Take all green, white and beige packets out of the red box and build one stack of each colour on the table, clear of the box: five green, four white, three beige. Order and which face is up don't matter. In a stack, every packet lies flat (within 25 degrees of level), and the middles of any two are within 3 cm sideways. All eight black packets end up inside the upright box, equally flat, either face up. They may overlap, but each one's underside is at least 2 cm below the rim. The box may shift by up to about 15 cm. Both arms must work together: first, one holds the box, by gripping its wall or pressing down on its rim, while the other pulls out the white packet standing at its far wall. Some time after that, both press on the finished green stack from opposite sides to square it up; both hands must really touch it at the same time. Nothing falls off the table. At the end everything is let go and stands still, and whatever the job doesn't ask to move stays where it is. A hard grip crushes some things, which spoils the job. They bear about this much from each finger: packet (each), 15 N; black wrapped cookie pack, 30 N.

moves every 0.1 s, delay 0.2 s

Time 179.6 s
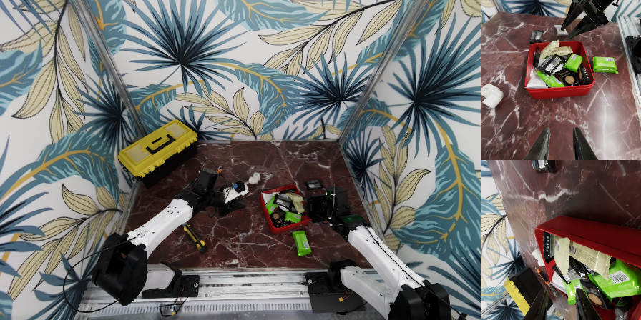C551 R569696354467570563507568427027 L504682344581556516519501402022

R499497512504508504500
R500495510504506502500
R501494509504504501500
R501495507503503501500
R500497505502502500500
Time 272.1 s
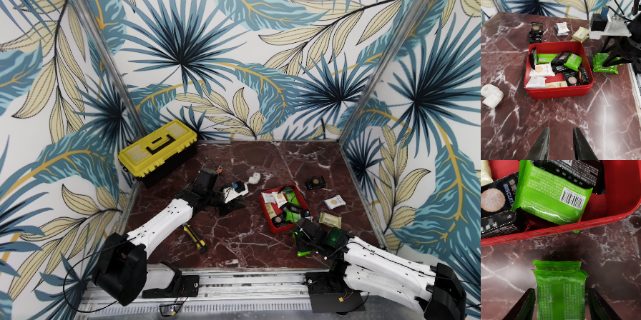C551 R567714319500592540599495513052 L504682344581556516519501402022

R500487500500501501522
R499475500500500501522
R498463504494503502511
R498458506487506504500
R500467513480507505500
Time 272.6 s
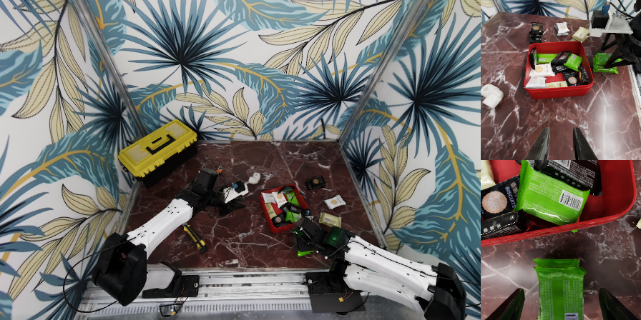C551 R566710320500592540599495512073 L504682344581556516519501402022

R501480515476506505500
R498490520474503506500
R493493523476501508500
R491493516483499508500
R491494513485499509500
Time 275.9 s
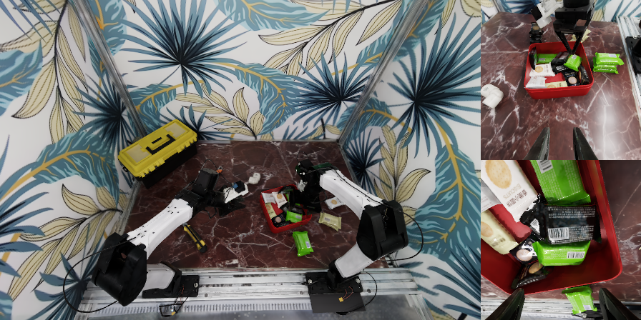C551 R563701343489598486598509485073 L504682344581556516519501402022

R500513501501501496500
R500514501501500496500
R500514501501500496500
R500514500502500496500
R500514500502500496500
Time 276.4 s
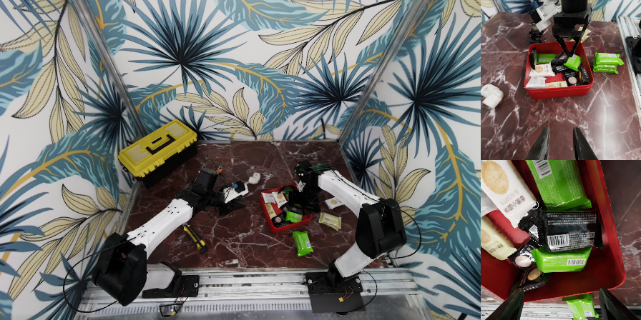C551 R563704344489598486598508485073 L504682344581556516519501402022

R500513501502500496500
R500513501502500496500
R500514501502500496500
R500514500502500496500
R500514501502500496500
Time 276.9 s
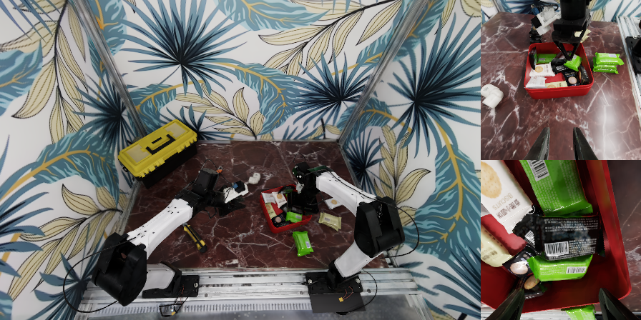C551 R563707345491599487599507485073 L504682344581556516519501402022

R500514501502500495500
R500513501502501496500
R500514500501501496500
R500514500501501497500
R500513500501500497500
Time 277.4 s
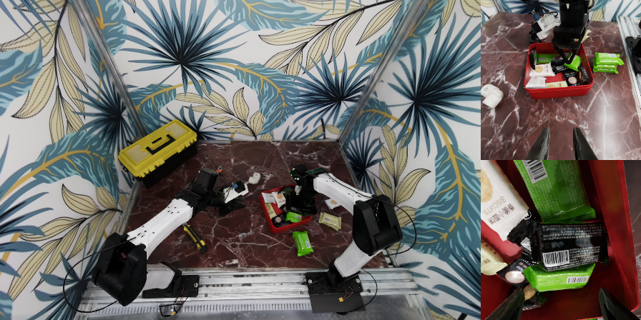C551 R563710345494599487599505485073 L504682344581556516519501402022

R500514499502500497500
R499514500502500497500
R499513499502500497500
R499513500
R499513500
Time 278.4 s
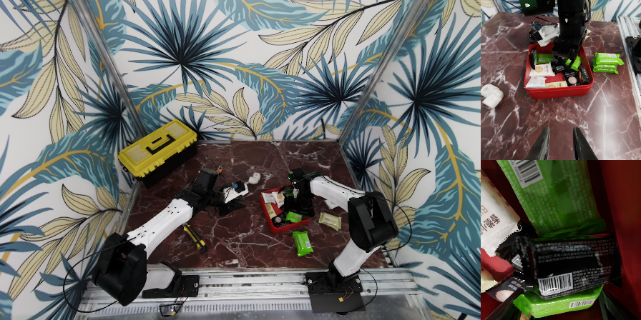C551 R562717345493599488599505485073 L504682344581556516519501402022

R495497502504499505500
R496499501503499502500
R497499501503499502500
R497499501503500502495
R497499501503500502495
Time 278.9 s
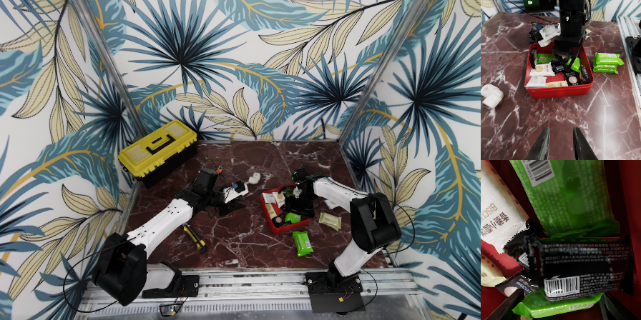C551 R561717345485598488598513485073 L504682344581556516519501402022

R497499501503500501495
R498499501503500501495
R499498501502500501495
R499499501502500501495
hold
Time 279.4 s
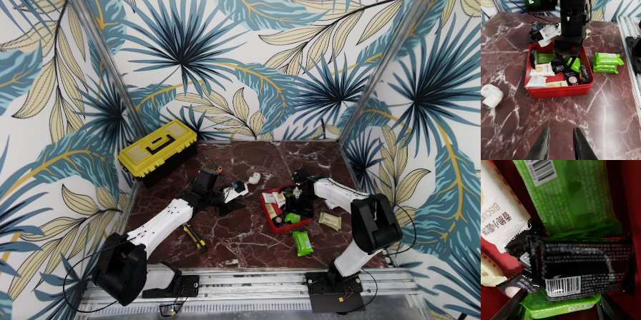C551 R561717345484598490598515485066 L504682344581556516519501402022

hold
hold
R500499500500500500508
hold
hold
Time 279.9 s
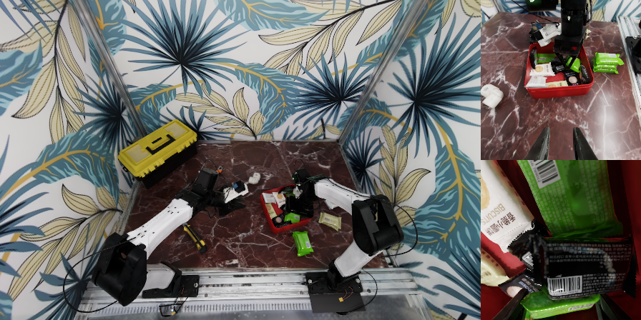C551 R561717345483598491598516485065 L504682344581556516519501402022

hold
R498489501
R496479503
R496456503
R496437502
R498441494497507499500
R501454486493514498500
R505478474488521497500
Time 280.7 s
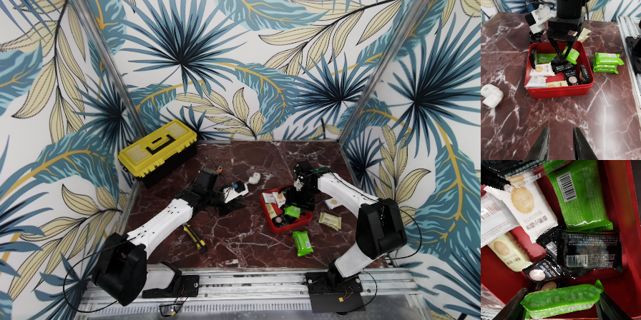C551 R559706349482598495597518486065 L504682344581556516519501402022

R507491471487525497500
R508497469489527497500
R508501467490528498500
R509504467491529498500
R508505469491529498500
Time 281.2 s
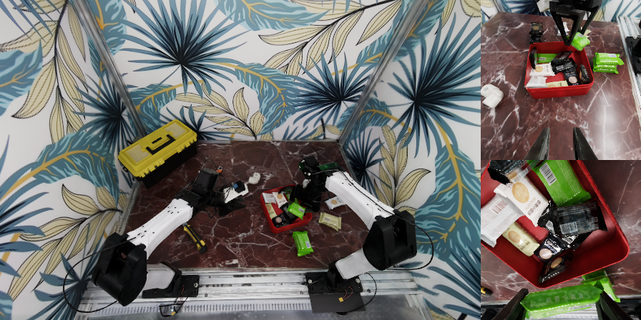C551 R561694344481598495591516461065 L504682344581556516519501402022

R508506470491529498500
R508506472492530498500
R508506472492530498500
R508505472492530498500
R508505473492530498500
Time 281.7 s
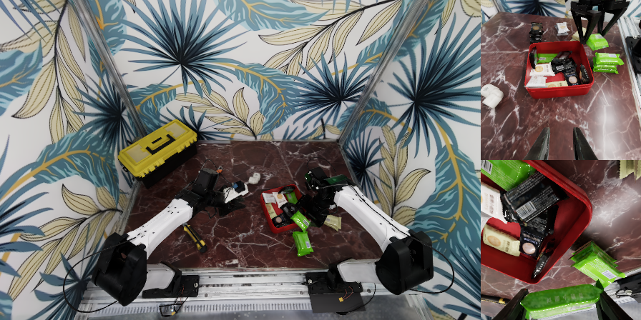C551 R564695334480598494574512434065 L504682344581556516519501402022

R508506472492530497500
R508507471491530497500
R509508471491530497500
R508513476490530497500
R507517481490528497500
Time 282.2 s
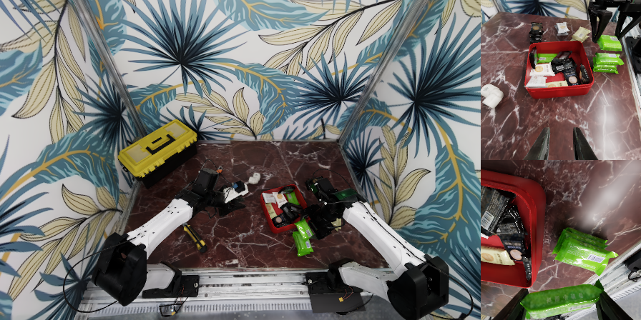C551 R566696324478597498543508410065 L504682344581556516519501402022

R505515488491521497500
R503514494494514497500
R501511499497508498500
R501512499498505498500
R501512499498503498500
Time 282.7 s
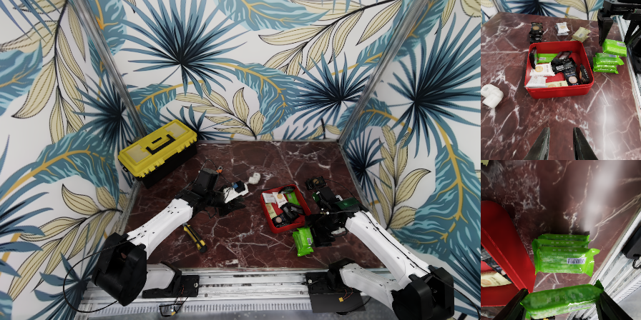C551 R568701319478597496517500402065 L504682344581556516519501402022

R501512499499503498500
R501512500499502498500
R502510499499502498500
R502506500
R502504500
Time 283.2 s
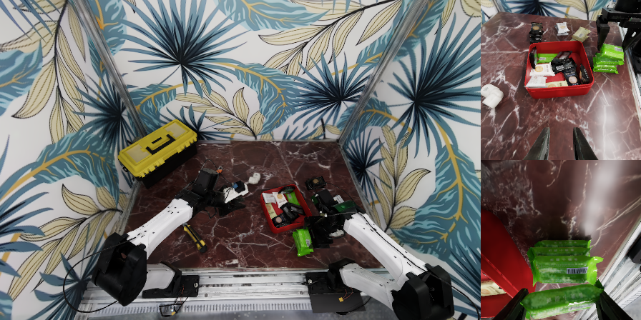C551 R568705318477597496513499401065 L504682344581556516519501402022

R502503499498500498500
R502503498498500497500
R502503498498500497500
R502503498498500497500
R503503499498500498500
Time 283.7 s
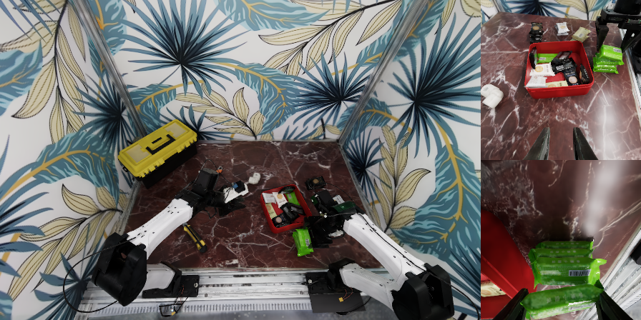C551 R568705319477597497513500401065 L504682344581556516519501402022

R503502499
R502501499
R502500499
R502500499
hold
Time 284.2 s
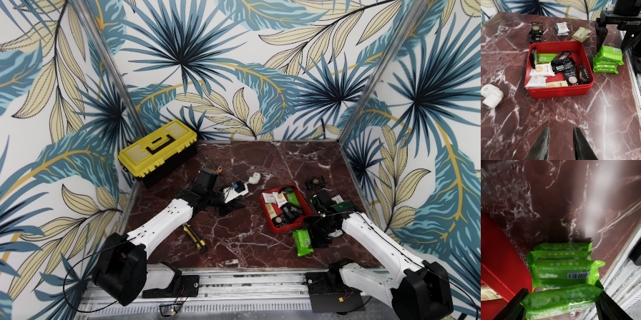C551 R568706319479598495513498401065 L504682344581556516519501402022

hold
R501503499494501501500
R501505499489501503500
R501507500485502506500
R499505501485501508500
R499502501491500506500
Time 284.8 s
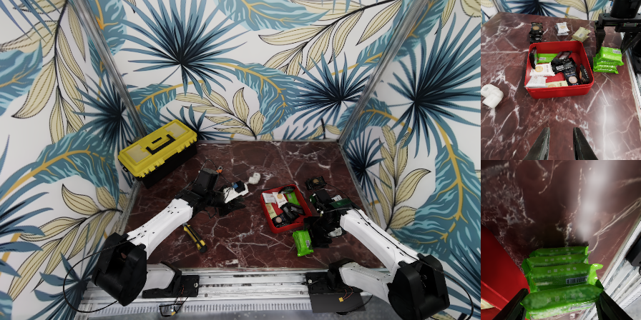C551 R569708318479597488511490401065 L504682344581556516519501402022

R498499500496498504500
R498498499499498502514
R498498499499499502513
R498498499499500502507
R498498499
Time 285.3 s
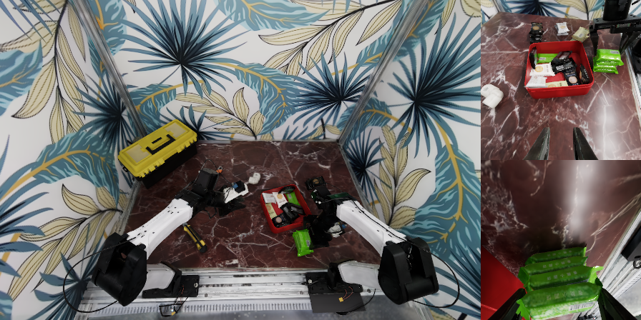C551 R569710319475594479511481402070 L504682344581556516519501402022

R499498499
hold
R499498500
R499498501
R499499502
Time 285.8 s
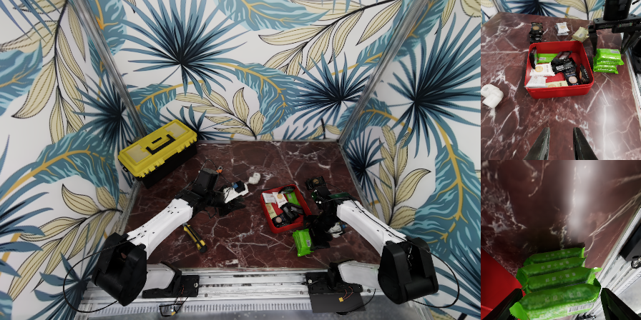C551 R570709318474594478512481403077 L504682344581556516519501402022

R499499502
hold
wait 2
R499488503503492501500
R499476505507485502500
R499468508509478502500
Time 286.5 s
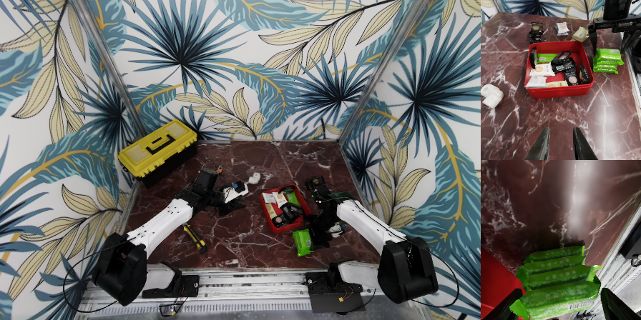C551 R569709318473594478512481403077 L504682344581556516519501402022

R500466507509475502500
R501473504509473501500
R500481502508472501500
R500488503508471500500
R500491506509471500500
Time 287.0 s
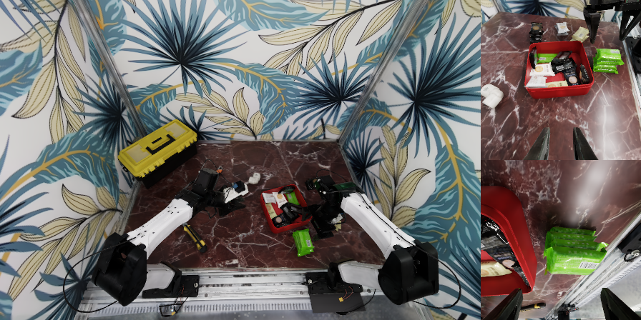C551 R568697324473595483532493405077 L504682344581556516519501402022

R500493511510471499495
R500495513510471499495
R499497515510470499495
R498499516510470499495
R498501516511470499495
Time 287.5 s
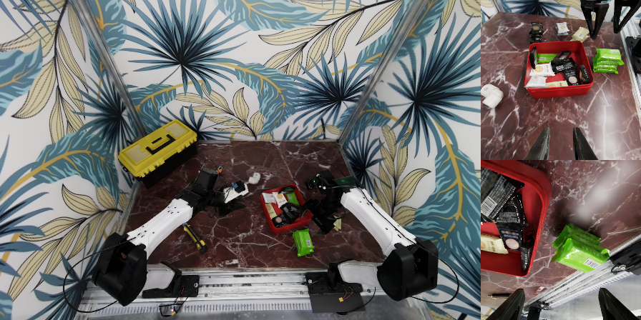C551 R567693327475596485563504422072 L504682344581556516519501402022

R497501518512470499495
R497502521513470499495
R496502524513470499495
R496502525513470499495
R495502525513470499495
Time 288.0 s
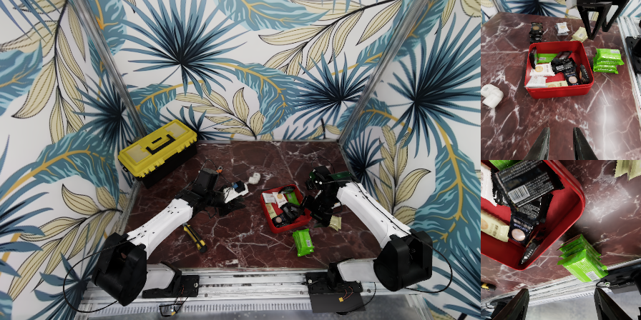C551 R566692331479597486585511448063 L504682344581556516519501402022

R495502525514470499495
R495502525514470499495
R495501525514470499495
R494501526513470498495
R494501526513470498495
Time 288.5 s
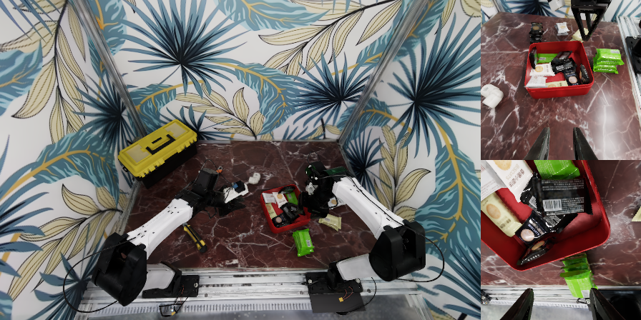C551 R565693337482598490597516481054 L504682344581556516519501402022

R493502526513470498495
R494502525513470498495
R493501526513470498495
R493501526513469498495
R493501526513469498495
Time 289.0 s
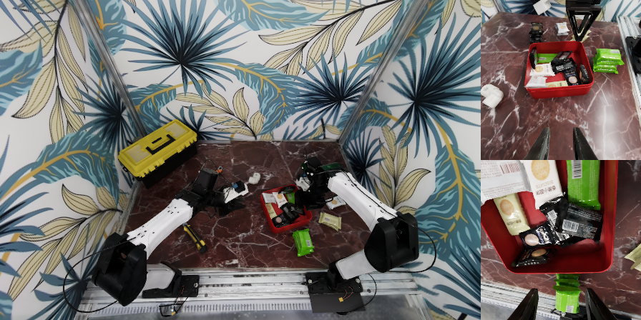C551 R564694343486599495598515516045 L504682344581556516519501402022

R493501526512469497495
R493501526512470497495
R492501526512470497495
R492501526512470497495
R492501526511470497495
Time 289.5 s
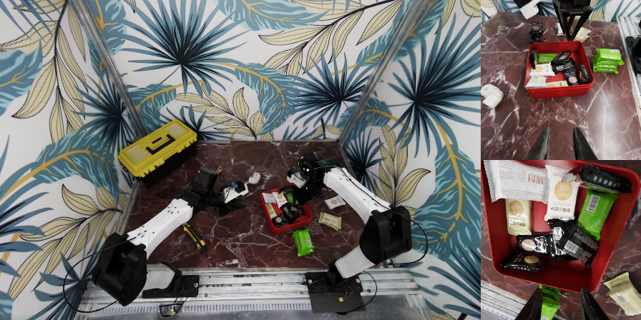C551 R563694350488599500586510549036 L504682344581556516519501402022

R492501526511469497495
R492501525511469496500
R491501525511469496500
R491501525511470496500
R491501526511470496500
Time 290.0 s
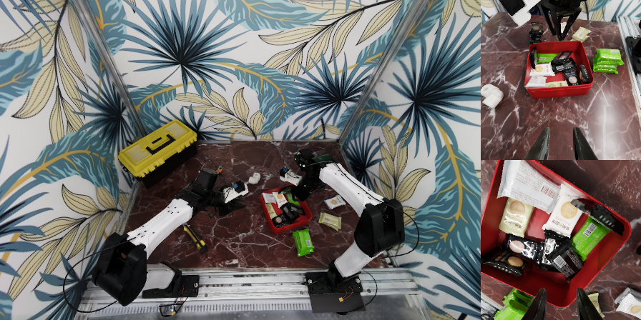C551 R563695356491600504568503574028 L504682344581556516519501402022

R492502525511470495500
R491502526510470495500
R491503525510469495500
R491503525510470495500
R491505524510470494500
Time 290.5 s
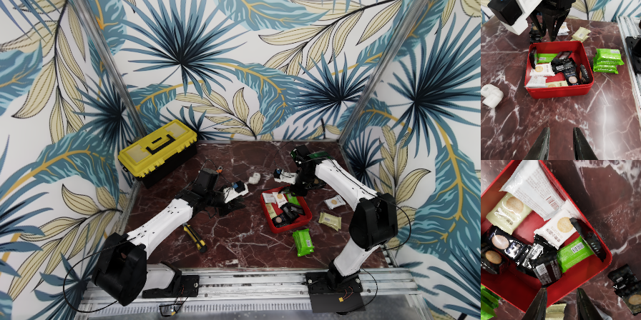C551 R562696364493599510535493593028 L504682344581556516519501402022

R491506524510470494500
R491508522509471494500
R492509520508474495500
R493507518508477496500
R493507517508480496500
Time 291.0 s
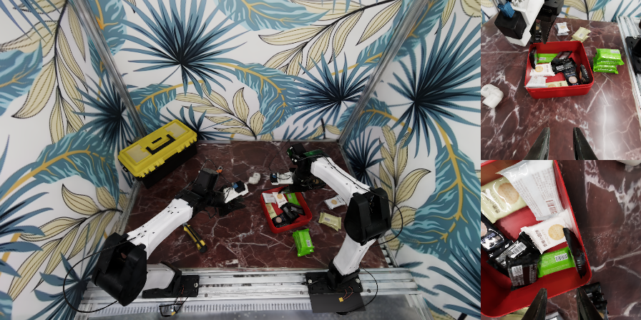C551 R561698370495599514502486599028 L504682344581556516519501402022

R493507515507481496500
R493509514507482496500
R493510512505484496500
R494508509505489497500
R495507506503493498500
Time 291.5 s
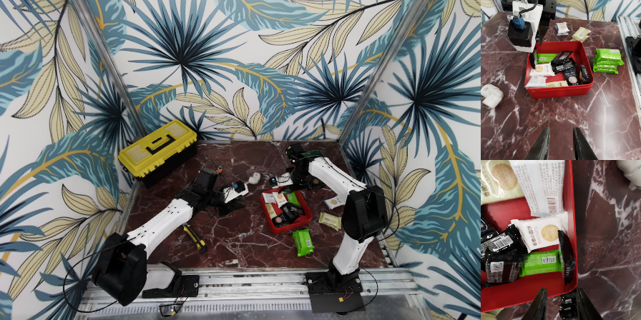C551 R560700374496598518479482596028 L504682344581556516519501402022

R495505505503495499500
R495506503502497499500
R495506503502498499500
R495506503
R496506502
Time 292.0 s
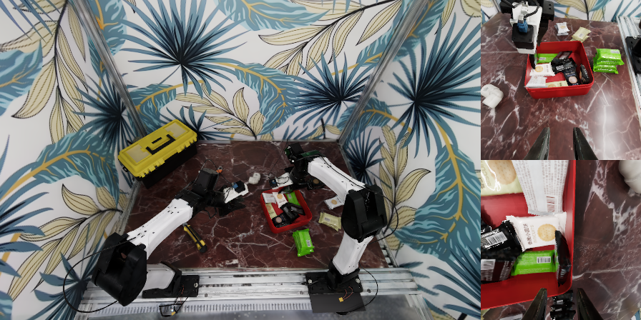C551 R560700375496598520473480594028 L504682344581556516519501402022

R498505501
R500503501
hold
hold
hold
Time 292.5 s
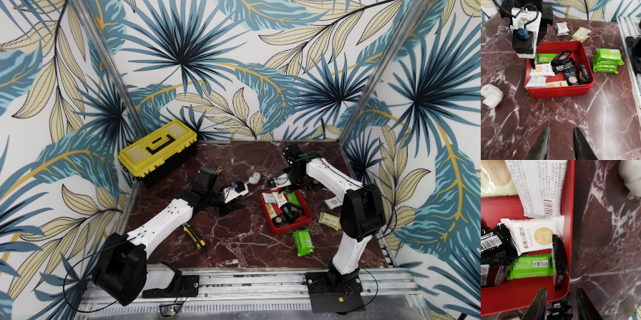C551 R559702376496598521471479593028 L504682344581556516519501402022

hold
R499503499
R498506500
R498505500
R498506501
R498506501500500501500
R499505501
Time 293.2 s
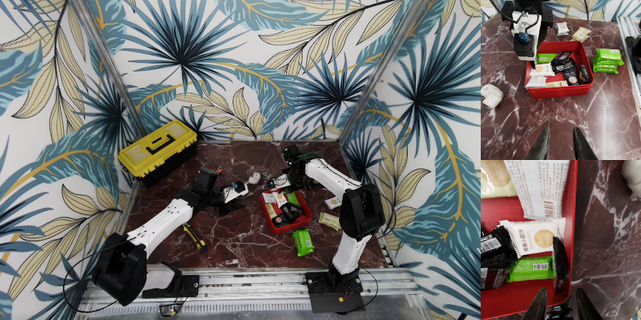C551 R558703376497598521471479593028 L504682344581556516519501402022

R499506501
R499507501
R498506501
R499507501
R498507502
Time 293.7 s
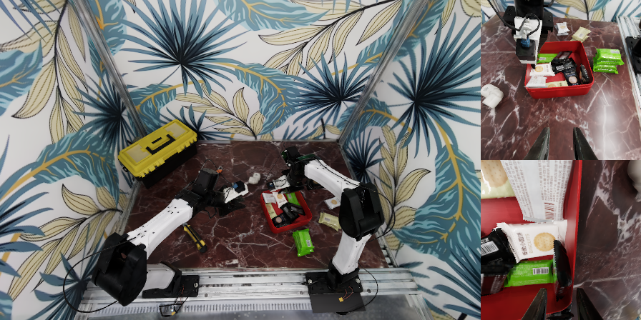C551 R558706376497598521471479593028 L504682344581556516519501402022

R499505501
R500503498
R500500495
R501499494
R501496493
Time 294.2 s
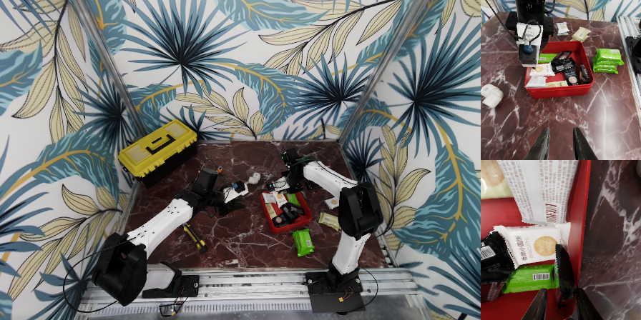C551 R558708376497598520471480593028 L504682344581556516519501402022

R502496490
R502496488
R502497489
R500494494
R499492500
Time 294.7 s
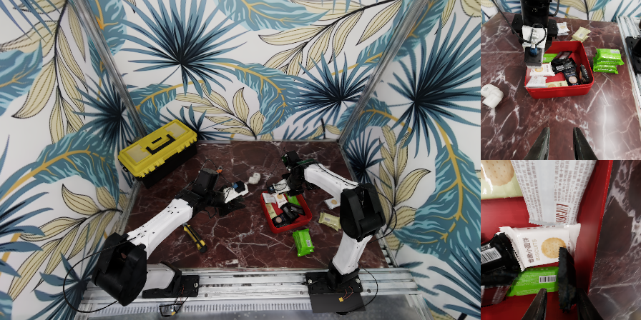C551 R559710374497598520470480593028 L504682344581556516519501402022

R498493503
R497494504
R499496505
R502499505
R502499504
R504501503
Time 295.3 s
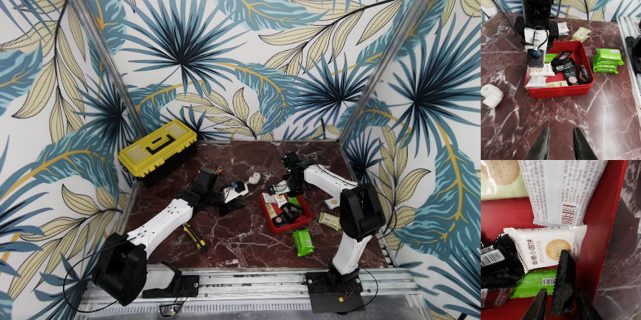C551 R559711373497598520470480593028 L504682344581556516519501402022

R506503503
R505502503
R506503503
R507504504
R507504503
